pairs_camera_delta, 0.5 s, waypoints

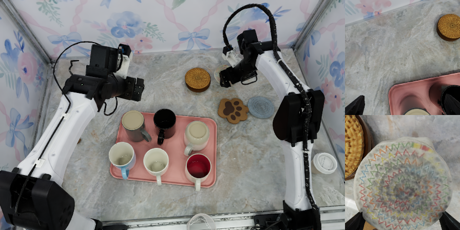R 243 -143 942, -16 22 96, 90 -37 23, 91. L -145 -100 741, 18 -17 97, 96 25 -13, 93. Camera 834, 0 -46 -89

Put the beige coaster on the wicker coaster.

R: position x=-89 y=-8 z=-32 rotation rx=+9.2 ry=-0.7 rz=+2.4 grip=-11 | L: position x=+0 y=+0 z=+0 rotation rx=+0.1 ry=+0.0 rz=-0.1
